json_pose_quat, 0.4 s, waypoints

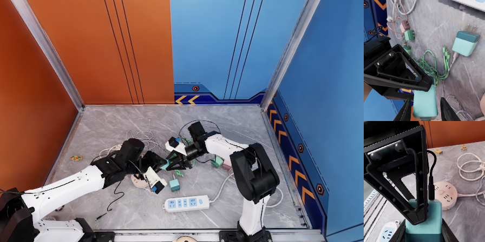R 262 -3 143, -29 88 -37, 95 22 -21, 39. L 251 22 159, 37 -66 -65, -30 58 -76, 38. Camera -124 -61 875, 65 0 -76, 0 -100 0
{"right": {"position": [0.262, -0.003, 0.143], "rotation": [0.492, -0.559, -0.609, -0.275], "gripper": 0.039}, "left": {"position": [0.251, 0.022, 0.159], "rotation": [0.111, -0.221, 0.881, -0.403], "gripper": 0.038}}

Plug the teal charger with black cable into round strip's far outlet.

{"right": {"position": [0.264, -0.004, 0.142], "rotation": [0.488, -0.561, -0.610, -0.273], "gripper": 0.028}, "left": {"position": [0.252, 0.022, 0.159], "rotation": [0.112, -0.221, 0.881, -0.402], "gripper": 0.036}}
